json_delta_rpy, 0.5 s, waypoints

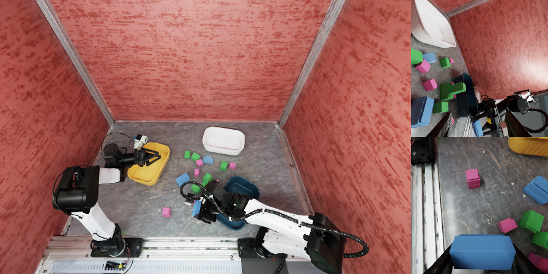R 132 -36 110, 15 62 -77, 98 -18 4, 63. L 346 162 198, 18 -98 -1, -31 -7 95, 61. Camera -114 -64 906, 63 0 -78, 0 -100 0

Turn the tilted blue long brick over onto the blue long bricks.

{"right": {"position": {"x": 33.3, "y": 11.0, "z": 50.0}, "rotation": {"roll": 21.4, "pitch": -12.4, "yaw": 8.3}, "grip": 0.24}, "left": {"position": {"x": -51.6, "y": -37.5, "z": 3.2}, "rotation": {"roll": -0.2, "pitch": -0.5, "yaw": -4.3}, "grip": 0.65}}
